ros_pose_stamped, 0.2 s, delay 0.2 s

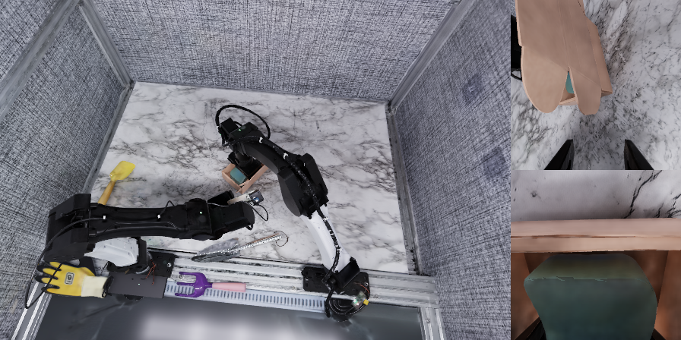R 356 14 21, 9 -1 -100, -64 -77 -5, 66. L 194 33 121, 69 -14 -71, -66 -53 -54, 42. Camera -106 -50 915, 46 3 -89, 9 -100 2
right_pose: {position: {x: 0.3556, y: 0.0142, z: 0.0212}, orientation: {x: -0.939, y: 0.341, z: -0.044, w: 0.009}}
right_gripper: {position: 0.0659}
left_pose: {position: {x: 0.1941, y: 0.0332, z: 0.1213}, orientation: {x: -0.796, y: 0.468, z: -0.363, w: 0.123}}
left_gripper: {position: 0.0418}

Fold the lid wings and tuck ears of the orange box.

right_pose: {position: {x: 0.3538, y: 0.0121, z: 0.0415}, orientation: {x: -0.939, y: 0.341, z: -0.044, w: 0.006}}
right_gripper: {position: 0.0662}
left_gripper: {position: 0.0429}
